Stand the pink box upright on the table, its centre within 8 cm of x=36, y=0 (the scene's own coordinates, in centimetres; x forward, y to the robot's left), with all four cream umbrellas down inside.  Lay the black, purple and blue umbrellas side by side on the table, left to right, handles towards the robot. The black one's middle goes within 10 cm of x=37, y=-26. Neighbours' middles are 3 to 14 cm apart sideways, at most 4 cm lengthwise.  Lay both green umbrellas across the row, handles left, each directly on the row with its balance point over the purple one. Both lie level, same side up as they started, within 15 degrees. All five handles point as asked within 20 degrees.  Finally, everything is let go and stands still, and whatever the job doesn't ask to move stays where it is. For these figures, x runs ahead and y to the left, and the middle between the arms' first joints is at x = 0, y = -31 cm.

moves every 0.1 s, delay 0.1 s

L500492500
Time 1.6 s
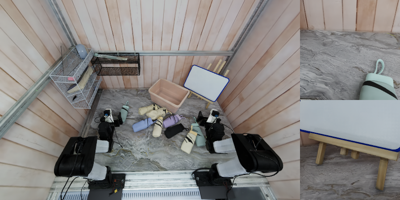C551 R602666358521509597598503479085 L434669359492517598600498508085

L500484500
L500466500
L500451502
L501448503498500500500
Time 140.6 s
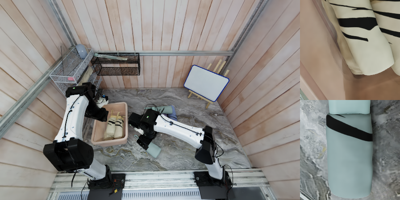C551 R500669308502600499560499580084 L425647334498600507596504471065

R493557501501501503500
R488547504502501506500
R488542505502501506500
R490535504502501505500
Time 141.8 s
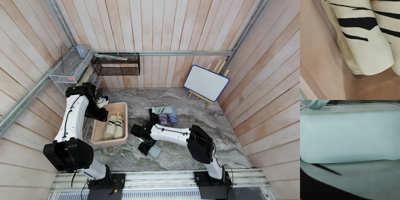C551 R498694308501600500561499579084 L425647334498600507596504471065

R502503499
hold
hold
hold
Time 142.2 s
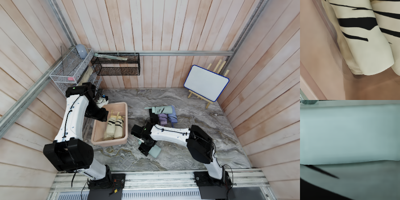C551 R499695308502600499561499579084 L425647334498600507596504471065

hold
hold
R500499500500500500460
R500499500500500500460
R500499500500500500460
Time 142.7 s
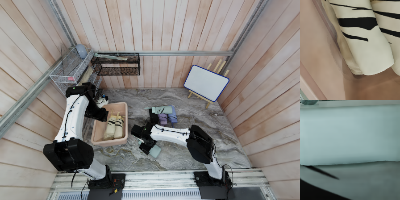C551 R499695308502600500561499579057 L425647334498600507596504471065

R500499500500500500460
R500499500500500500460
R500499500500500500460
R500500500500500500460
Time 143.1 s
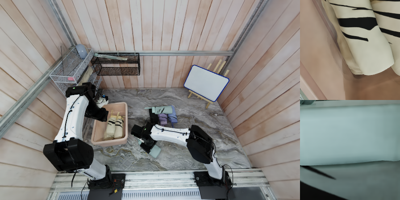C551 R499695308502600500561499579047 L425647334498600507596504471065

hold
R503488501
R507476501
R516457508500497501490
R523438514500495501490
R529433536502487503490
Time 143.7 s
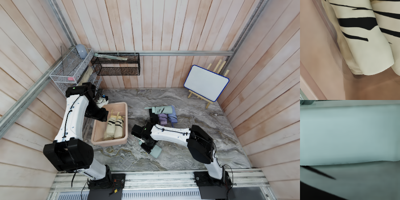C551 R501693307504600498560499580047 L425647334498600507596504471065

R532437556503481505490
R536453569503474504490
R538468571503468501490
R536475569503464500490
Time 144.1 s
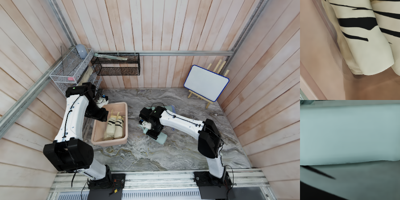C551 R510678326499600500550500586047 L425647334498600507596504471065

R533483568502462499490
R531491564501463498490
R531493560501464498490
R525506544500470497490
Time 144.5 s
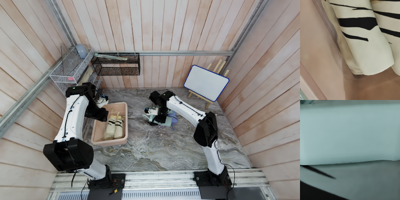C551 R520674350498600503524497597047 L425647334498600507596504471065

R520518529498475497490
R512526512497482497490
R505528504497488498490
R500522502498492499490
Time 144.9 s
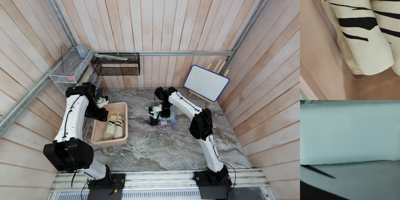C551 R527682360500600500505500600047 L425647334498600507596504471065

R499518502499495500490
R499510503500497501490
R500504502
R500500502
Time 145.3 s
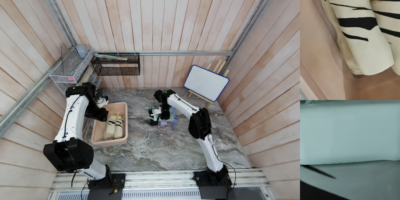C551 R527687360502600499501501600047 L425647334498600507596504471065

R500499502
hold
hold
R499499501500498501519
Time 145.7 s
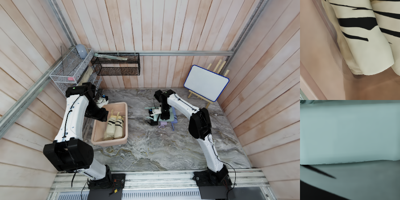C551 R527688360502600499500501600047 L425647334498600507596504471065

R499499500500499501519
R499499500500499501517
hold
hold
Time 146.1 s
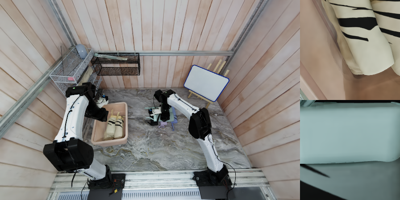C551 R526688361501600500498501600064 L425647334498600507596504471065

hold
hold
hold
hold
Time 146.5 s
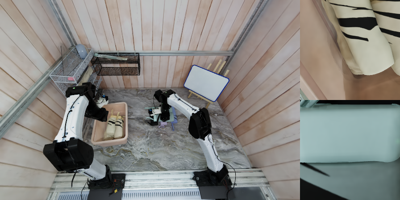C551 R526688361500600499498501600064 L425647334498600507596504471065

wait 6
R500486499501501500500
R500474500
R507455495503500501500
R514439492505501502500
R533440476504501501500
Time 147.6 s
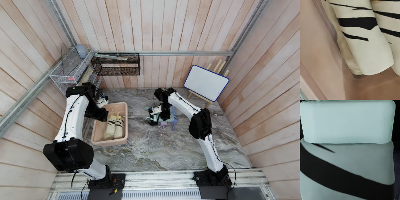C551 R526681360500600500498500600064 L425647334498600507596504471065

R548443466504500501500
R560452459
R560458463504500500500
R557464465504499500500
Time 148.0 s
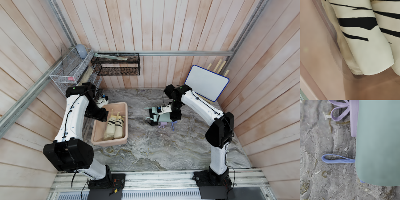C551 R541663348498600502500498600064 L425647334498600507596504471065

R556468464503498499500
R550471467502497499500
R545474470502497499500
R534482477501497498500
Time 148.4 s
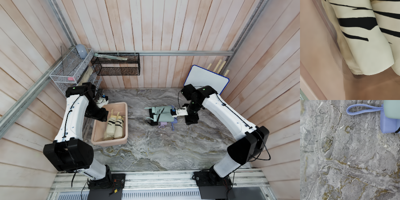C551 R559652336497600506501494600064 L425647334498600507596504471065

R526488482500497498500
R514495490499497498500
R508499496499498498500
R504501499
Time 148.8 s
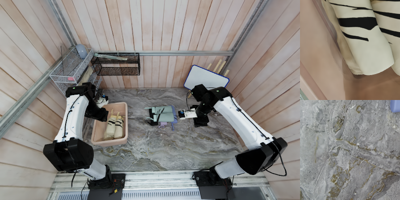C551 R566647331497600506500494600064 L425647334498600507596504471065

R503500500
R503500501
R503500501
R503500501
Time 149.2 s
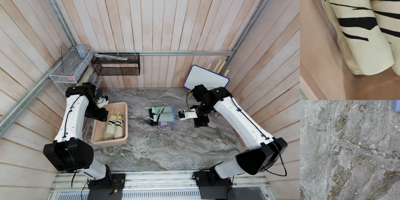C551 R566647330497600506499494600064 L425647334498600507596504471065

R502500501
R502500501
hold
hold
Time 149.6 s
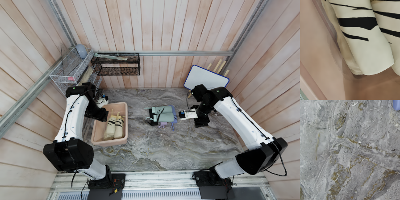C551 R567647330498600506499494600064 L425647334498600507596504471065

hold
hold
hold
hold
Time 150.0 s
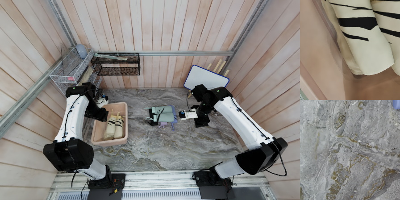C551 R567647331498600506499494600064 L425647334498600507596504471065

hold
hold
hold
hold
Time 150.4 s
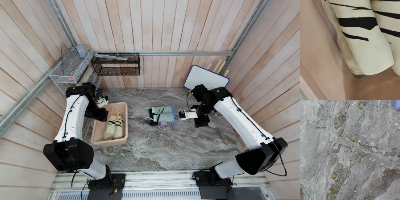C551 R567647331498600506499494600064 L425647334498600507596504471065

hold
hold
hold
hold
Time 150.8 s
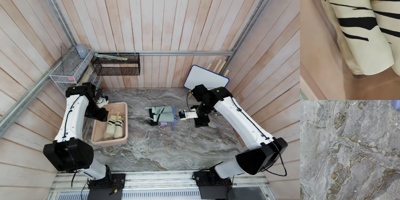C551 R567647331498600506499494600064 L425647334498600507596504471065

done
